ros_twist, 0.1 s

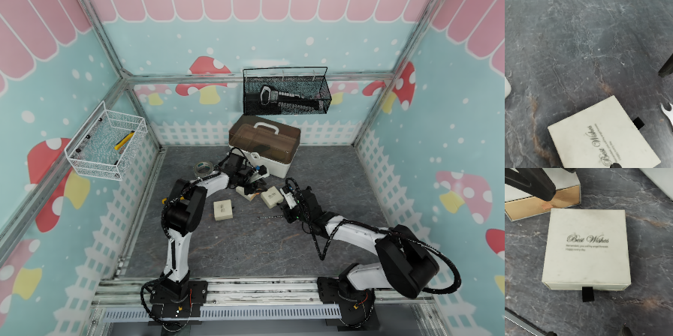R 311 -106 77, 64 41 -65, 54 -84 0, 32. L 399 -20 91, 4 -86 -51, -100 -6 2, 26. Camera -124 46 887, 62 -1 -78, -1 -100 1

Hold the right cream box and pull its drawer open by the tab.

right_twist: {linear: {x: 0.049, y: 0.025, z: -0.077}, angular: {x: -0.11, y: 0.24, z: -0.05}}
right_gripper: {position: 0.034}
left_twist: {linear: {x: 0.000, y: 0.000, z: 0.000}, angular: {x: 0.00, y: 0.00, z: 0.00}}
left_gripper: {position: 0.027}
